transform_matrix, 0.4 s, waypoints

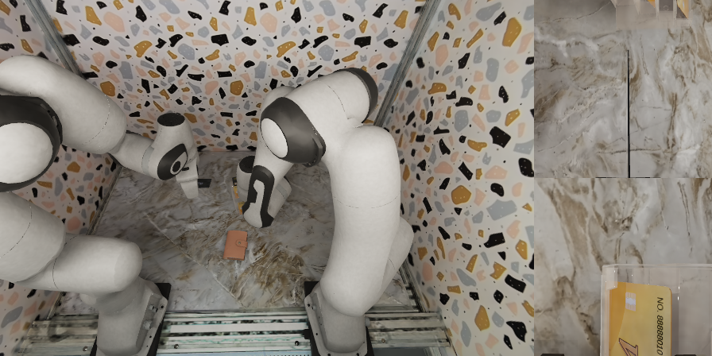R 345 -32 49, 15 5 -99, 95 27 15, 54. L 362 167 176, 7 2 -100, -96 -28 -7, 1. Camera -208 -72 868, 65 -3 -76, -2 -100 2
right matrix: -0.274 0.950 0.146 0.345 0.962 0.270 0.049 -0.032 0.007 0.154 -0.988 0.049; gripper: 0.054
left matrix: 0.277 -0.959 0.068 0.362 -0.961 -0.276 0.021 0.167 -0.002 -0.071 -0.997 0.176; gripper: 0.001

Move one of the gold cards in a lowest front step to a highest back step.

right matrix: -0.276 0.950 0.145 0.346 0.961 0.272 0.045 -0.032 0.004 0.152 -0.988 0.049; gripper: 0.015
left matrix: 0.276 -0.958 0.075 0.362 -0.961 -0.275 0.020 0.166 0.002 -0.078 -0.997 0.176; gripper: 0.000
